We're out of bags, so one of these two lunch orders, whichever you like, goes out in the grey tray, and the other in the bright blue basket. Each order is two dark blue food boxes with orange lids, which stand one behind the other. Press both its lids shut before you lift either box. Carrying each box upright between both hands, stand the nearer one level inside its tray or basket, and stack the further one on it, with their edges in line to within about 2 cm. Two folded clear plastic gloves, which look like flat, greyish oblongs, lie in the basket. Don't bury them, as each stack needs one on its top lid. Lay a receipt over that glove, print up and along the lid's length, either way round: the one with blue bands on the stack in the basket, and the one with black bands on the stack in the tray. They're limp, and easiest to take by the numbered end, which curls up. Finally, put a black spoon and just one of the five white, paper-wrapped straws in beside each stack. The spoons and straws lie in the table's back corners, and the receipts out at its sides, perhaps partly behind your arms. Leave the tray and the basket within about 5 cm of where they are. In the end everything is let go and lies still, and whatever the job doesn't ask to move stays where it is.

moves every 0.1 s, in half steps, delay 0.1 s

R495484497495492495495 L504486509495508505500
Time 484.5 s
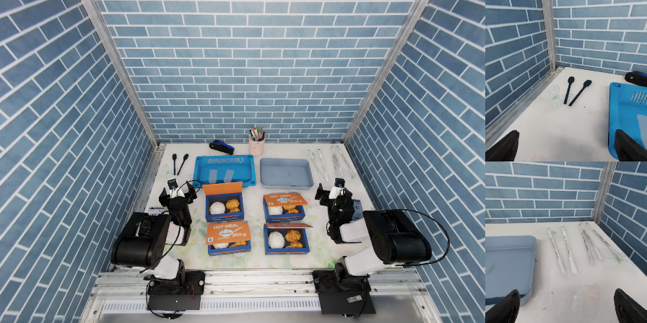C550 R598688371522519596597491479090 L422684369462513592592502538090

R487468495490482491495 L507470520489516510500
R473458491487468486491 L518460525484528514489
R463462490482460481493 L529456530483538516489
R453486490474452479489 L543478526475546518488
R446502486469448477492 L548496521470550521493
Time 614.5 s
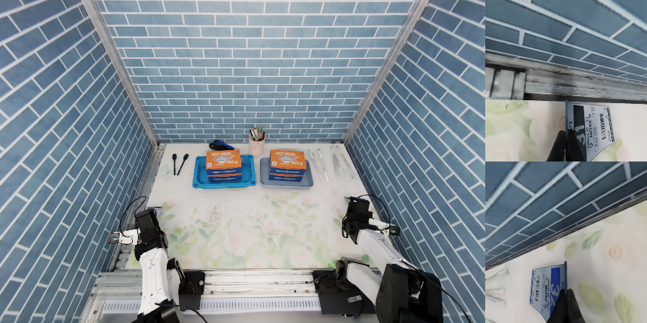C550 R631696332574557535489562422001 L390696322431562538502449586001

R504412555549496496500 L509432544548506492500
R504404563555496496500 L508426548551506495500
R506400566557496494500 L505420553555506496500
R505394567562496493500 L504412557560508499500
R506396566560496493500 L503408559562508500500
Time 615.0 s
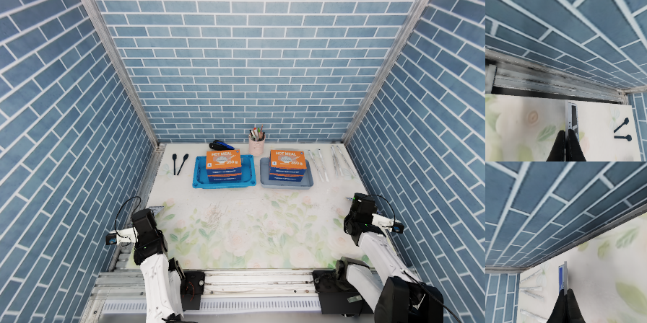C550 R632685339576545547491579440001 L392688327434553553500429570001

R505400561555494494500 L505404559562508502500
R502420548543494495500 L504420549551506501500
R499436537530494497500 L504434540541506500500
R499452527521494497500 L506446533533508500500
R498460522517494498500 L507454529529508501500
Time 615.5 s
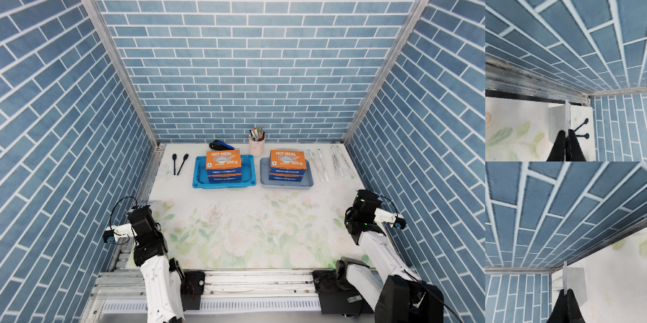C550 R633678344577534554493589455001 L391678333433539563499414551001

R497464520513494499500 L508458527526508503500
R497468520513494499500 L509466523520508501500
R498472516511496499500 L508476519514508502500
R497480510506496500500 L508480517510508501500
R498490506 L509484515508508502500
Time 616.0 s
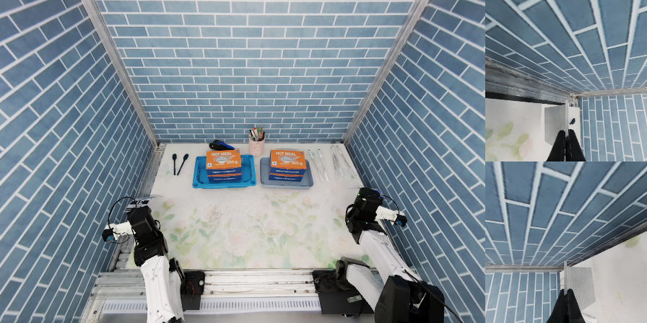C550 R632674347577530557494591460001 L391675335433533566499410543001

R499496502 L509484515508508502500
L507484512508508502500
L506488510506506502500
R501502496 L504492507504506501500
L503494505
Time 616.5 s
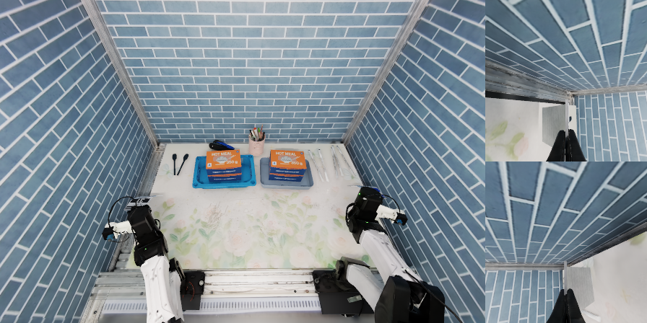C550 R632673347576530558494592461001 L391673336434530569501409541001

hold
R501504498
R501504498
hold
hold
hold
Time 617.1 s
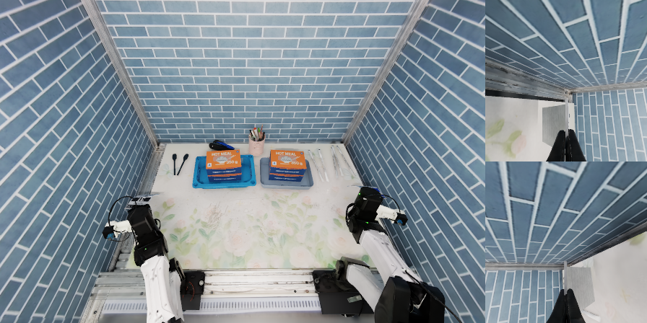C550 R632673347576530558494592461001 L392673337436530570501408540001

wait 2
R477480510500492500500
R451458520500482500500
R423430534500470500500
R410414537500464500500
R406418536496462501500
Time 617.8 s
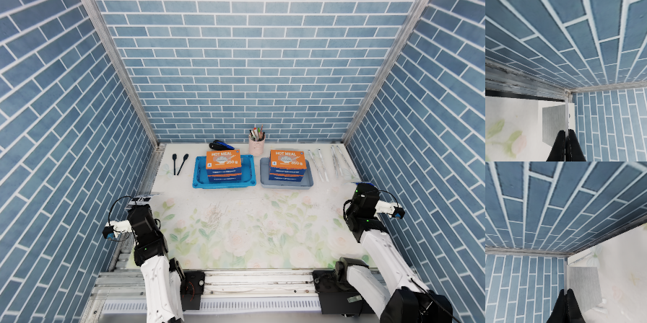C550 R622662353566528570500593463001 L392673337436530570502408540001

R405430533491460502500
R400436536489460501500
R395440539489458501500
R401458538489460501500
R410472535490464499500
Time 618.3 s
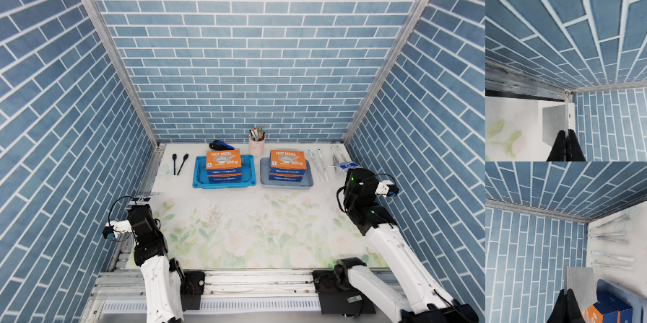C550 R601644361545527585509593465001 L392673337436530570502408540001

R417486532490466499500
R441492522494476500500
R440490526496476501500
R430492529498474499500
R414490538498470499500
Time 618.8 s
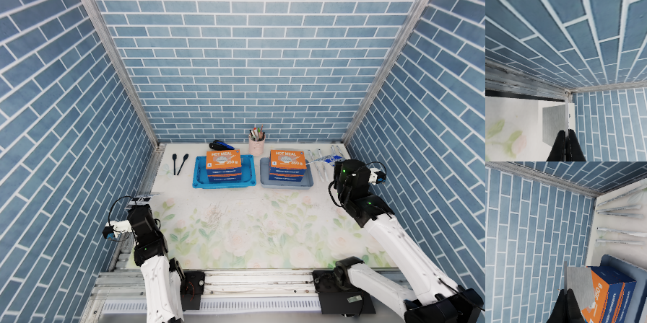C550 R590642366532531590515592463001 L392673337436530570502408540001

R433490528500476500500
R434486530503478503500
R427486533505476503500
R411486541505470503500
R430488531505476503500
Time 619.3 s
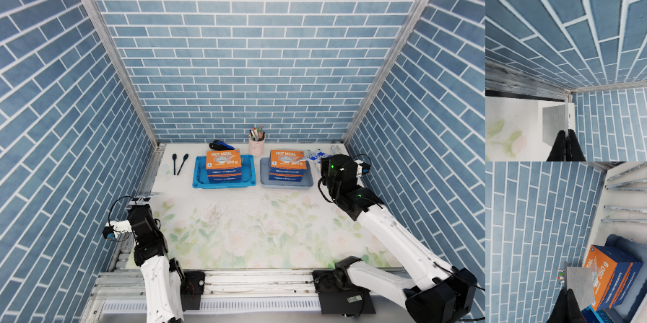C550 R576642371518533593522590463001 L392673337436530570502408540001

R430484531507476504500
R423480534509474504500
R406480542509470504500
R427484533507476504500
R428484531507476504500
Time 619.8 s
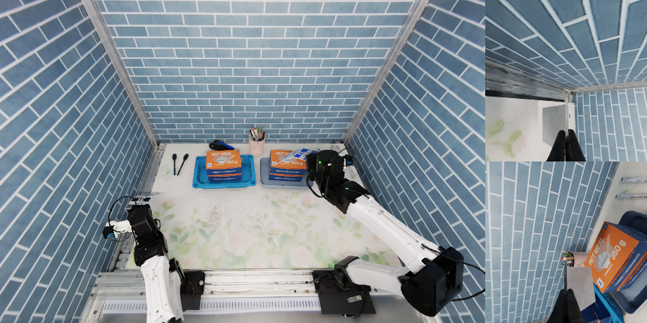C550 R563643377503533594527590467001 L392673337436530570502408540001

R423480534507474504500
R405478539507470506500
R424484530507476504500
R425486528507474504500
R420484531507472504500
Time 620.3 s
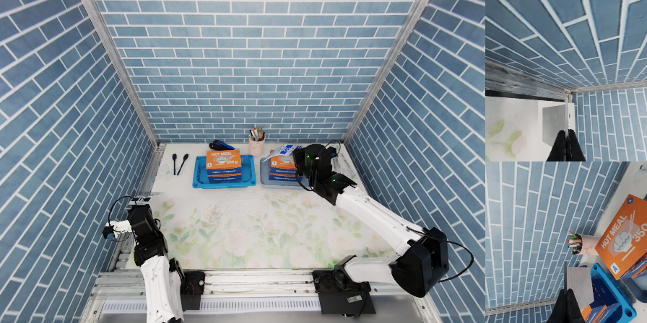C550 R550642383490533594531591471001 L392673337436530570502408540001

R405482539507468506500
R422484529507474506500
R423486527507474506500
R418486528507472504500
R402484536507468504500
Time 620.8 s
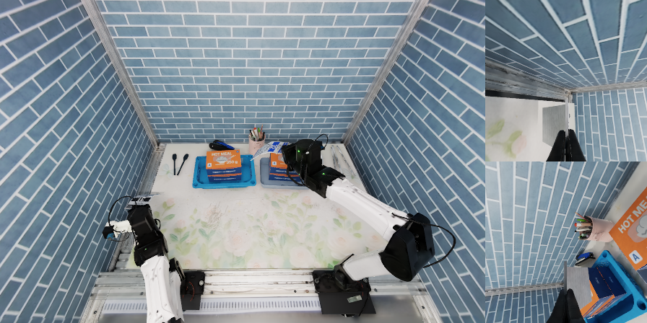C550 R537642388477533592533591476001 L392673337436530570502408540001

R421488527507474504500
R421492525505472503500
R417492526507472504500
R402490535507468506500
R420494523505472503500
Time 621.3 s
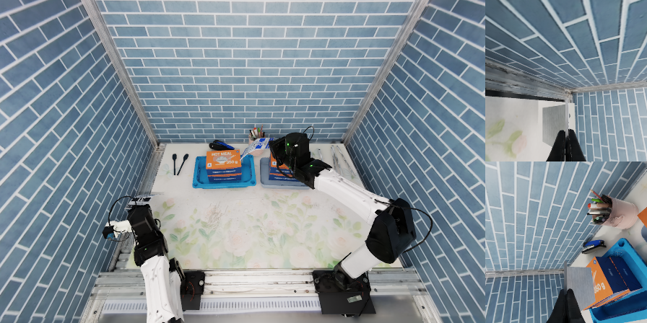C550 R524642395463532587536592482001 L392673337436530570502408540001

R420498523505472503500
R417498524507470504500
R401498532507466504500
R422502521505472503500
R420506521505472503500
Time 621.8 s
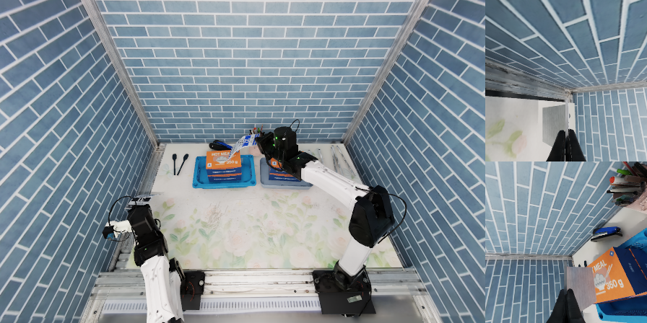C550 R510643401450531581538592488001 L392673337436530570502408540001

R416502520505470503500
R401502530507466504500
R421508519503472503500
R422520515502472501500
R417522516502470501500
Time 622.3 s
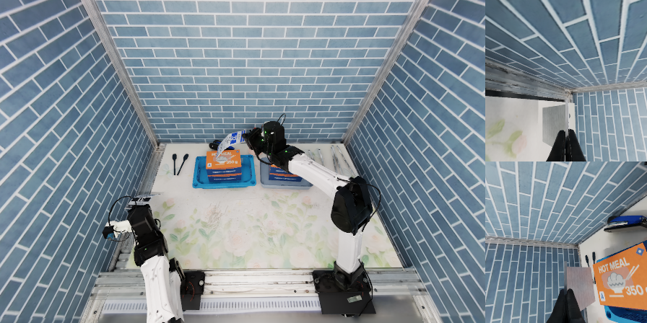C550 R497644406438528573538593496001 L392673337436530570502408540001

R407520523502468501500
R421552517502472494500
R440582507499476487500
R477600502498484477500
R502602507500490469500
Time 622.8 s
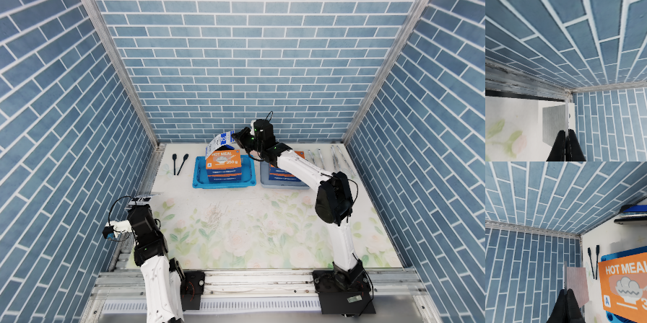C550 R485650411430529565540592502001 L392673337436530570502408540001

R509574504500494475500
R522576504500496467500
R532588504500498459500
R540604506499500450500
R544612507500502444500
